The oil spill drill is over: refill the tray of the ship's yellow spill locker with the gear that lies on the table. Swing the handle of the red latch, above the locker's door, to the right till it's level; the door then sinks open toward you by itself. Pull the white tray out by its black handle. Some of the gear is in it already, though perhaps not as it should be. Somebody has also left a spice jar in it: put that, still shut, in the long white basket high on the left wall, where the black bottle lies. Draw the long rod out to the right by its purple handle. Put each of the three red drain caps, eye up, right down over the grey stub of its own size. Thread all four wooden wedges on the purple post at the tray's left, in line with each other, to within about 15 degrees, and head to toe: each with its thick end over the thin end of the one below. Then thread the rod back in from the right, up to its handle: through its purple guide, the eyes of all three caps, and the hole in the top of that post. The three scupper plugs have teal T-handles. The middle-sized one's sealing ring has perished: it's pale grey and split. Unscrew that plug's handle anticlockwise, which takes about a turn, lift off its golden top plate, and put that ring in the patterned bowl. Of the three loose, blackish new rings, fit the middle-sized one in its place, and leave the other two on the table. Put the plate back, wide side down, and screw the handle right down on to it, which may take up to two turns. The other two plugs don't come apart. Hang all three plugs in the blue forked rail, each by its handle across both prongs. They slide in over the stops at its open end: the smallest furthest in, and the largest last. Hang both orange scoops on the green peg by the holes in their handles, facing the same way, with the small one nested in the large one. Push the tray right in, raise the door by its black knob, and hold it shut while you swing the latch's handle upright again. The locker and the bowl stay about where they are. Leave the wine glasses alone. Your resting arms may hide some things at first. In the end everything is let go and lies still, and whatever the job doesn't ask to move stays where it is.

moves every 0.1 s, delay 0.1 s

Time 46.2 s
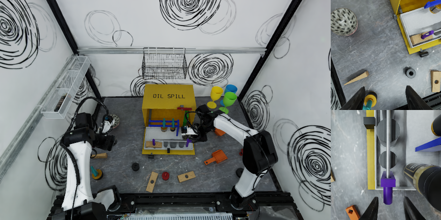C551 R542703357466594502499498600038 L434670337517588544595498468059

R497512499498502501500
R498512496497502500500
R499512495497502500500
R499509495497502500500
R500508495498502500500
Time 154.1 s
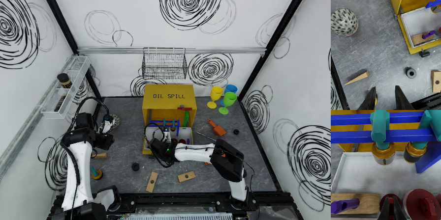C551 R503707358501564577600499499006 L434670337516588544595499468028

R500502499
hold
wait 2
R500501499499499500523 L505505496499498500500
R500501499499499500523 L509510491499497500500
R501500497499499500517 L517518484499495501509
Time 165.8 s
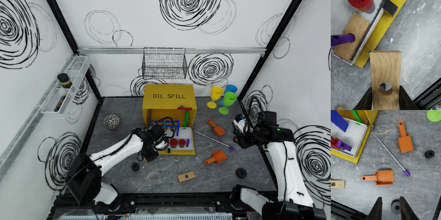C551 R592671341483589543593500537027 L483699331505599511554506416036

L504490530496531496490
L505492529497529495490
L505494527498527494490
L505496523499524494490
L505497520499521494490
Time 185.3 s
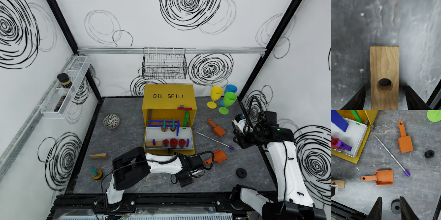C551 R592671341483589543593500537027 L530724308517598505532499405058

L500501501
hold
L499501500500500501467
L499500500500500501467
L499500501500500501482
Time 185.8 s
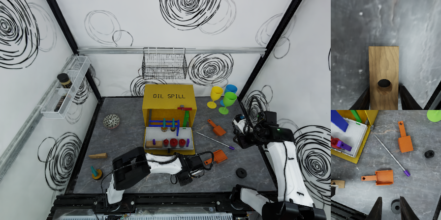C551 R592671341483589543593500537027 L530724308518598505532499405043

L498500501500500501489
L499500501500500501489
L499500500500500501489
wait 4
L497495500500500502490
L495490499499500503490
L487477505499504502490
L481464511499508501490
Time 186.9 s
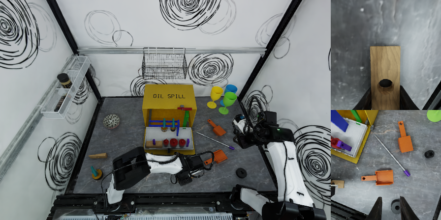C551 R592671341483589543593500537027 L528724308514599505532500405036

L476459519499510499490
L476455525499510496490
L480457525500511493490
L480463522499512493490
L479466521499512493490
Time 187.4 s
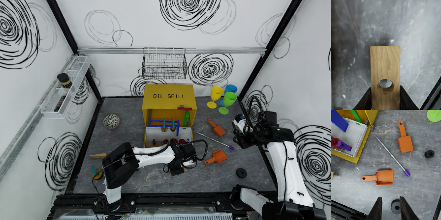C551 R592671341483589543593500537027 L517714318510599504525501403036

L479467521499512494490
L479467523499512493490
L480467524500512492490
L480468524500512492490
L480469524501511492490
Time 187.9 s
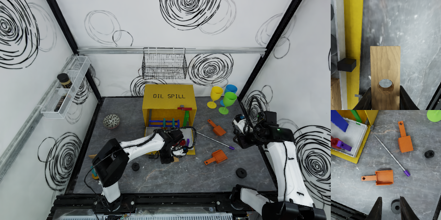C551 R592671341483589543593500537027 L504708329510600500517499401036

L481469525501511492490
L482470523501511492490
L482471524501510492490
L481474525501510492490
L487479519501509493490
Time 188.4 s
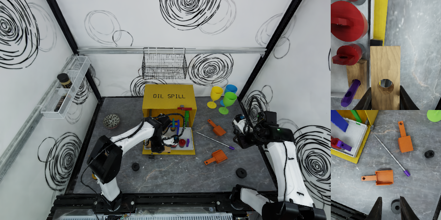C551 R592671341483589543593500537027 L493701341512599500510499400036

L487483519501509493490
L488488518500509494490
L493490513499507494490
L494491514500506494490
L497491513501505494490
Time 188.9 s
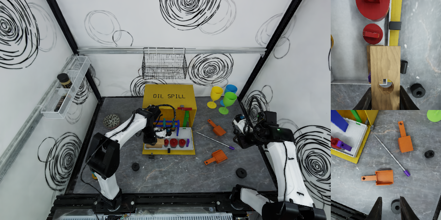C551 R592671341483589543593500537027 L484697350513599500504500400036

L498491514501505493490
L501491510501503493490
L504495508502502493490
L507498505502502493490
L507500506502501493490
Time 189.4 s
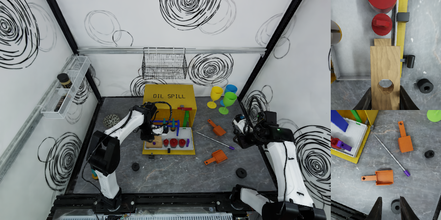C551 R592671341483589543593500537027 L481697354513599500501500400036

L506502507501500494490
L506503505501500494490
L506503501500500494490
L506503498500501494490
L505502497499501495490
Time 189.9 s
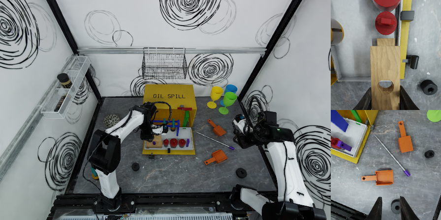C551 R592671341483589543593500537027 L481699356514599501501500400036

L506501497499500495490
L507499498500500494490
L507499499500500494490
L507499499500500494490
L507498499500500494490
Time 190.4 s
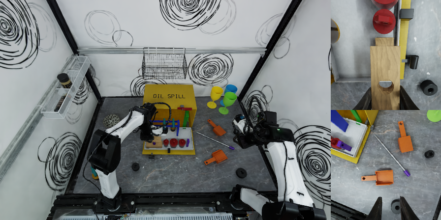C551 R592671341483589543593500537027 L480700355514599500500500400036

L506498499500500495490
L504497499500500496490
L503496500
L501496500
L500496500
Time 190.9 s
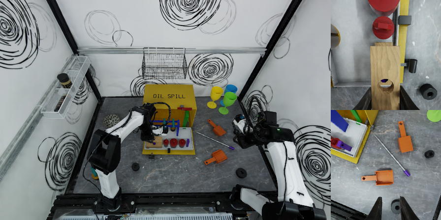C551 R592671341483589543593500537027 L482700355518598499501499400036

L500497500
L499497500
L499497500
L499497500
L499497500
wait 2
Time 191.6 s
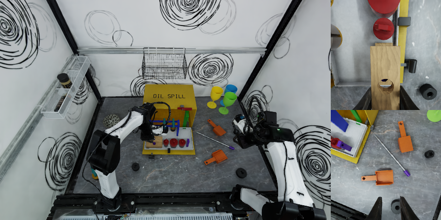C551 R592671341483589543593500537027 L482699355519598500501499400036

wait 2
L499502501
L498503502499500502490
L499502502
L499502502
L500504503
L500506503
L500509504
L500512504
L500515503500500501490
L499517503
L499518502
L500516504
L500517504
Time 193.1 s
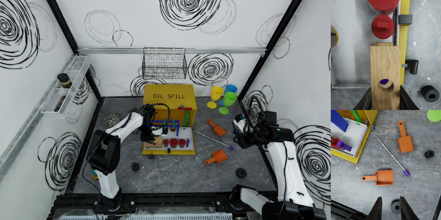C551 R592671341483589543593500537027 L482702355519598500500500400036

L500517504
L500519503
L500520503
L500521502
L500521503
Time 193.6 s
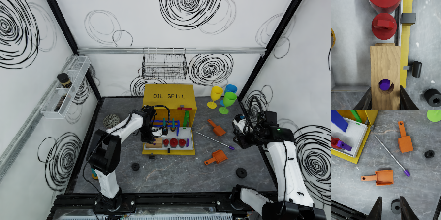C551 R592671341483589543593500537027 L482705355520598501500501400036

L500521502
L500521502
L499522502
L499521502
L499520501498500502490
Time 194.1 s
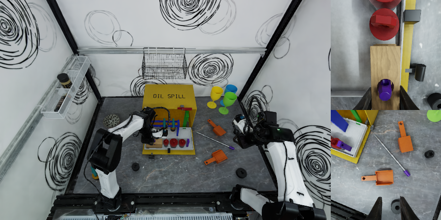C551 R592671341483589543593500537027 L482708355520598501500501400036

L499519501498500502490
L499517500498500502490
L499515500498500502490
L499514500497500502490
L499513501497500502490
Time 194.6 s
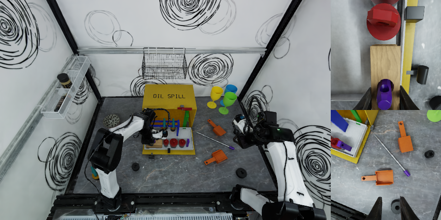C551 R592671341483589543593500537027 L482710355520598501500501400036

L499512501497500502490
L499511501498500502490
L499508501
L500504501
L500502501
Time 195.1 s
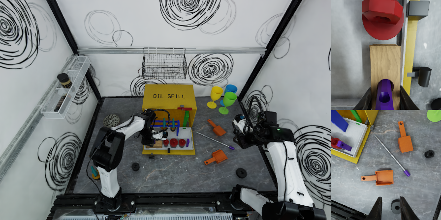C551 R592671341483589543593500537027 L482713355519598499500499400036

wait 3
L500500500
L500499499
L499499499500500500523
L499500500500500500523
L499499499500500500516
hold
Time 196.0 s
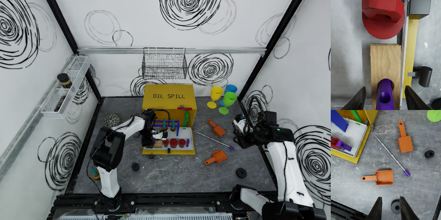C551 R592671341483589543593500537027 L482713355518598499500499400057

L501498499
L501498499
L500495498
L498492497499500500500
L495483494498500501500
L493474491497500501500
L492461495
L490452498500501500500
L478459500503500500500
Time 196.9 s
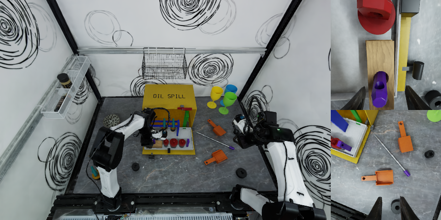C551 R592671341483589543593500537027 L480709354516599496500496400058

L467472499505500500500
L456487492503499502500
L453497488501499504500
L459501487500500504500
L461501488501501504500
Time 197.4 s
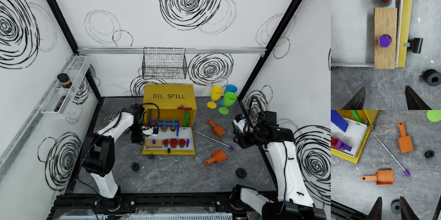C551 R592671341483589543593500537027 L468702355516599500503500400058

L460500488501501504500
L457500489502500504500
L470497493502501503500
L470498492502501503500
L466499492502500503500
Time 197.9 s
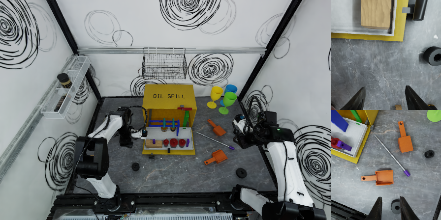C551 R592671341483589543593500537027 L451704351511599499506498400058

L459501488502499503500
L467499491502499503500
L469499492502501503500
L468500493502501503500
L460501490502499503500
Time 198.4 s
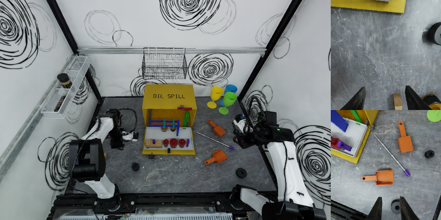C551 R592671341483589543593500537027 L439706348508600499508499400058

L469499492502499503500
L470499492502500503500
L468500492502500504500
L468500491501499503500
L464501489501498504500
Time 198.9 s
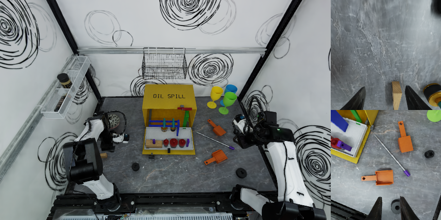C551 R592671341483589543593500537027 L424708346505600500512499401058

L468501490501499503500
L475501492
L478502492500500502500
L482503493499500502500
L483503493
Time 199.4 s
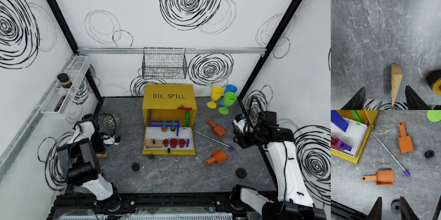C551 R592671341483589543593500537027 L413708343502600502516501401058

L487503494
L489503495498500501500
L491502496
L490502497499499501500
L489501497
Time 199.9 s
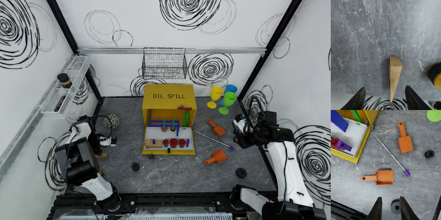C551 R592671341483589543593500537027 L407709342500600501516501401058

L490501498
L491500498500498500500
L491500498
L494499499
L496499500
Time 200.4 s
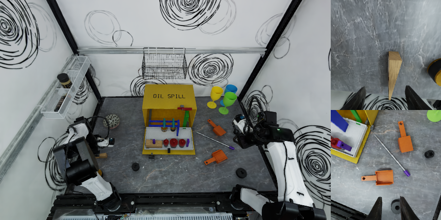C551 R592671341483589543593500537027 L404710340500600500518500402058

L498499500
hold
hold
hold
hold
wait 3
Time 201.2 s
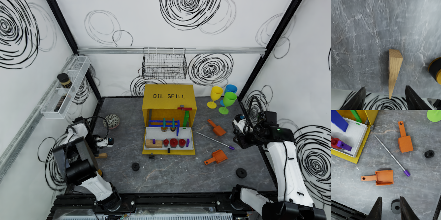C551 R592671341483589543593500537027 L403710341500600501518501402058

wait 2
L501503500
L500507501
L499515503500500501500
L498523505501499502500
L500525504500499501500
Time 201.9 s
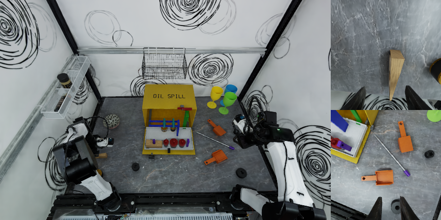C551 R592671341483589543593500537027 L403712341500600500519500402058

L503525502498499500500
L502516506
L502510509
L502505511
L501501515500500500500
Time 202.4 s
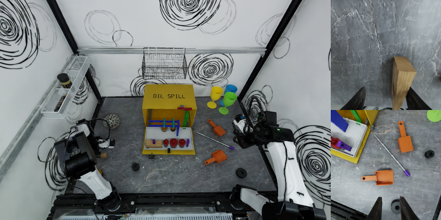C551 R592671341483589543593500537027 L403718342501600498519498402058

L498495510
L497491502500501499500
L497488491
L496485487
L495484489501499499500
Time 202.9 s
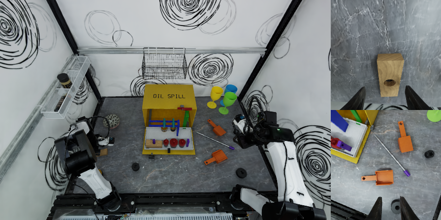C551 R592671341483589543593500537027 L401717345501600498518498402058

L496483495
L499485499504500501500
L501489501503500501500
L502491501
L502492500
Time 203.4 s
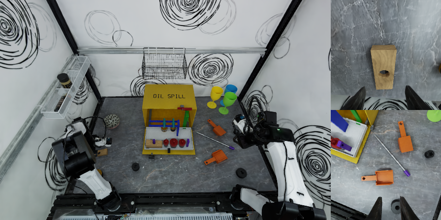C551 R592671341483589543593500537028 L399715342501600497519497402058

L502492500
L502492501
L502493501
L502496500
L502499500
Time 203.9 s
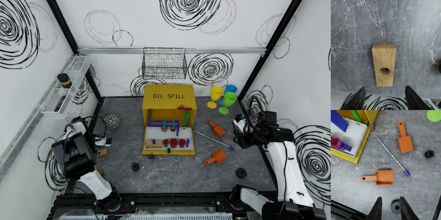C551 R592671341483589543593500537028 L399713342501600498519498402058

L502501500
L502501500
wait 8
L499505501501500500500
L499510503
L498517505503500500500
L496521507504500501500
